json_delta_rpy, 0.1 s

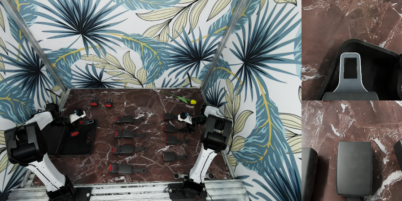R 352 -312 71, 8 77 -63, 99 -11 0, 65. L 392 324 62, 31 -60 -74, -91 -40 -6, 53. Camera -74 -72 894, 61 -6 -79, -4 -100 4

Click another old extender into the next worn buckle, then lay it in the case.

{"right": {"grip": 0.71}, "left": {"position": {"x": 0.1, "y": 0.1, "z": -2.5}, "rotation": {"roll": 0.1, "pitch": -0.2, "yaw": 0.0}, "grip": 0.13}}
